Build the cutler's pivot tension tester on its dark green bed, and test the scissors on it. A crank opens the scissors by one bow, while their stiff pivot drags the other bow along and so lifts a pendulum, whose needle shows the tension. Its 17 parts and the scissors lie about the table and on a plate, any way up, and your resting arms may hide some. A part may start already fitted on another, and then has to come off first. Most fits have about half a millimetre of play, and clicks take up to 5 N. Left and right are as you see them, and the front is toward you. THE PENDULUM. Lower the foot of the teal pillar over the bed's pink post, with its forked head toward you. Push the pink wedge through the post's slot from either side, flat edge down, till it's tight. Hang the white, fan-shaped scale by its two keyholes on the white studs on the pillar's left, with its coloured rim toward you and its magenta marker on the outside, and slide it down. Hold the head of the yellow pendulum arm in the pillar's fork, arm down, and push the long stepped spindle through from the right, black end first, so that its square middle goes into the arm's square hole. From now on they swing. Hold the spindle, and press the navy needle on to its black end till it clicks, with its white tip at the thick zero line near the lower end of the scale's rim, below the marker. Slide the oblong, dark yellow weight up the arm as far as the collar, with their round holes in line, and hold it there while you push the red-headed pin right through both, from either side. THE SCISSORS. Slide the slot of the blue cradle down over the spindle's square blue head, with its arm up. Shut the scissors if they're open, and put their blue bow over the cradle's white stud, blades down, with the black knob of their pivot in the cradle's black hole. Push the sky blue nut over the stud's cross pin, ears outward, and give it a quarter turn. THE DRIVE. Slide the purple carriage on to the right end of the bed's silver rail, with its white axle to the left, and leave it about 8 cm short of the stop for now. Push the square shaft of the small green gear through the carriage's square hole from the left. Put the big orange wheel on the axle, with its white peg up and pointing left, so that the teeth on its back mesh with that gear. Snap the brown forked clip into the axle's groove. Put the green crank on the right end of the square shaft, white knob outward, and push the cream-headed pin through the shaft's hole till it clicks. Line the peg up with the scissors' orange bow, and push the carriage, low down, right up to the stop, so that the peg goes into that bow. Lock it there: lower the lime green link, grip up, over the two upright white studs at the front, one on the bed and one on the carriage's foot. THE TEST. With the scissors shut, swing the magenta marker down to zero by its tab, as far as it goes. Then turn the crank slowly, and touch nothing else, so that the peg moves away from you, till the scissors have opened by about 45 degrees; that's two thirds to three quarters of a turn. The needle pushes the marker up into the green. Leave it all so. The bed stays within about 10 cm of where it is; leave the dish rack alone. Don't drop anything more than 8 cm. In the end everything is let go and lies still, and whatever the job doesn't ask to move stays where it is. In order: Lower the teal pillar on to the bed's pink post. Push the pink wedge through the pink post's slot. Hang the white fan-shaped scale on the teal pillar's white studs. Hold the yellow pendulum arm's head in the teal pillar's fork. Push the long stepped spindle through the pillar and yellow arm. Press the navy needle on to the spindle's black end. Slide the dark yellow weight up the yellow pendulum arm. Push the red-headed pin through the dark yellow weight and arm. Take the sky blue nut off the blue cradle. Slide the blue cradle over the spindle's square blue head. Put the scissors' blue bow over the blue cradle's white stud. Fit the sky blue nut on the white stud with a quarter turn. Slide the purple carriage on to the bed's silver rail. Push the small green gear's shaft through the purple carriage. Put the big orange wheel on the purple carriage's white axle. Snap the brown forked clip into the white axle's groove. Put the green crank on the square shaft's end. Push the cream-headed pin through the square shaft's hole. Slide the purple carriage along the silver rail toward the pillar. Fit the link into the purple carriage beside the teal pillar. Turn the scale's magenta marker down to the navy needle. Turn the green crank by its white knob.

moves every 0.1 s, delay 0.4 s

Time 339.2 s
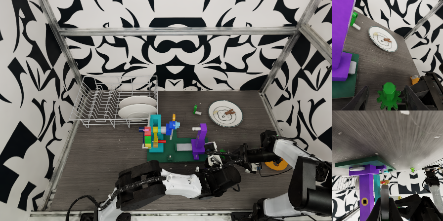C551 R572699345420559514476490403010 L565688348536530588581442487050

hold
hold
hold
L499501500500499500460
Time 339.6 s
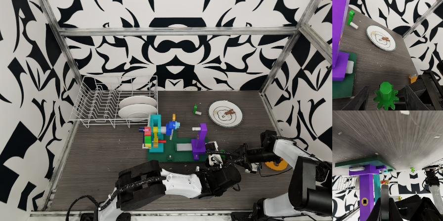C551 R572699345420559514476490403010 L566688348538531587580442486050

L499500500500499500460
L499500500500499500473
L500500500500499500491
L500500500500499500492
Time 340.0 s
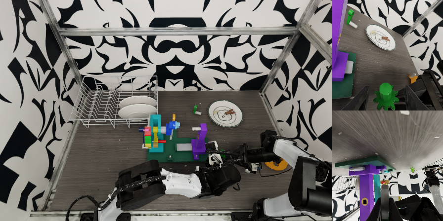C551 R572699345420559514476490403010 L567688348539531587580442485041

L500500500500499500492
hold
hold
hold
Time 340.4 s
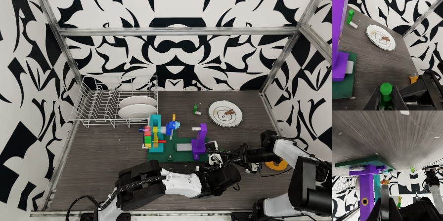C551 R572699345421559514476490403010 L567688348538531587580442485014

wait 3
R499500499499500500519
R499501499499500500519
R499501499499500500516
R500500500
hold
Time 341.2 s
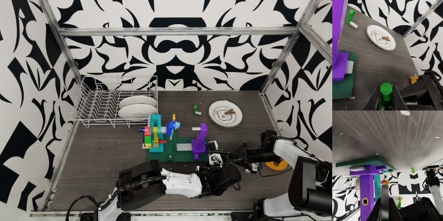C551 R572699345421559514476490403011 L567688348538531587580442486014

hold
hold
hold
hold
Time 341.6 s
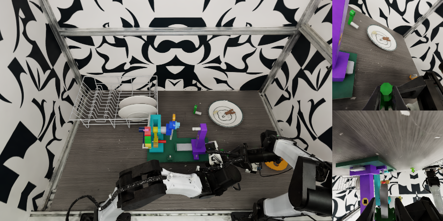C551 R572699345421559514476490404028 L566688349537531587580442486014

hold
R508492492499498500500 L492499499
R516484485498496501500 L485500498500500498490
R522476490499496502500 L475501496
R522473496499497503500 L469495495501500496490
R512470512500495506512 L459486493501500494490
R503468526501494508512 L451482492502500494490
R489470536503492510515 L436483487501499497490
R477473538504491512509 L427485483500499500490
